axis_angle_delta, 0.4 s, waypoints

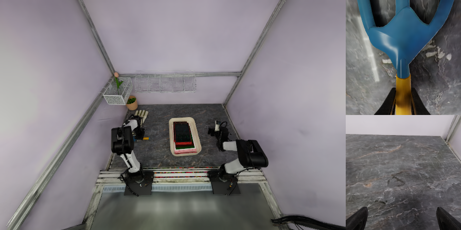R 378 -323 79, 90 -5 -43, -4 -100 4, 92. L 310 345 23, -3 -1 -100, 100 -4 -3, 17. Camera -110 62 879, 63 -1 -78, -1 -100 0

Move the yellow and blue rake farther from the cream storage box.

right position: 0.0 0.0 0.0
left position: 0.4 0.5 0.1; rotation: 0.33 -0.50 0.80 1.6; gripper: 0.0
